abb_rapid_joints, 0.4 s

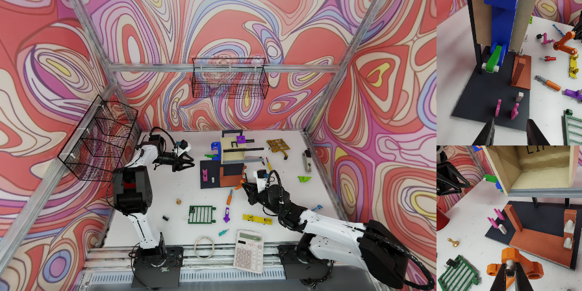R joints 45 63 19 27 3 23, 254 -71 153, 72 62 -32, 51 -78 -36, 7. L joints 4 109 81 -56 63 73, 374 180 164, 11 -89 -45, -97 -20 16, 31. Camera -123 65 890, 64 -2 -77, -2 -100 1
T_ROB_R: MoveAbsJ [44.5,63.2,18.6,26.6,3.3,23.4], vmax, fine, tool0;
T_ROB_R: g_MoveTo 7.4;
T_ROB_L: MoveAbsJ [4.3,108.7,81.0,-56.5,62.6,73.4], vmax, fine, tool0;
T_ROB_L: g_MoveTo 30.9;

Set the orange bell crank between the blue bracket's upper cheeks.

T_ROB_R: MoveAbsJ [50.1,69.0,25.4,29.8,1.4,33.1], vmax, fine, tool0;
T_ROB_R: g_MoveTo 0.0;
T_ROB_L: MoveAbsJ [2.1,99.0,78.8,-56.5,52.9,58.5], vmax, fine, tool0;
T_ROB_L: g_MoveTo 32.1;
